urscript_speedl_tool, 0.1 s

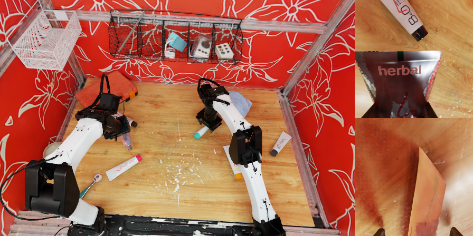R 169 863 540, -1 100 0, 69 1 -73, 65. L -209 763 451, 12 92 37, 92 -24 31, 39. Camera 883, 2 83 56, 100 -3 0

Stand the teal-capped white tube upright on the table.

speedl(in_tool([-0.006, 0.014, 0.031, -0.10, -0.06, -0.01]), a=5) # right
rq_move(76) # right
speedl(in_tool([0.035, -0.075, -0.046, -0.06, 0.25, 0.09]), a=5) # left
rq_move(241) # left
